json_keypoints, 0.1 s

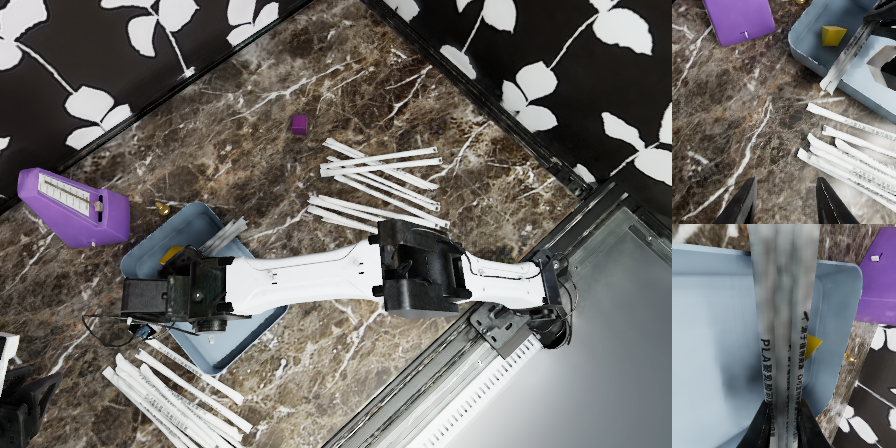R 405 102 60, 59 1 -81, 81 5 59, 21. L 384 345 144, 35 -45 -82, -78 -62 0, 43. Camera 138 13 781, 22 -20 -96, -65 -76 0
{"right": {"points": [334.9, 100.0, 157.3, 388.7, 100.6, 48.1, 421.7, 102.7, 72.0]}, "left": {"points": [341.7, 398.6, 243.1, 359.5, 325.5, 144.5, 408.8, 364.7, 144.5]}}

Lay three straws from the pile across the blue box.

{"right": {"points": [332.9, 103.3, 156.3, 391.3, 105.3, 49.7, 421.6, 107.3, 73.2]}, "left": {"points": [342.9, 398.2, 239.4, 359.4, 324.5, 140.9, 408.9, 363.8, 140.1]}}
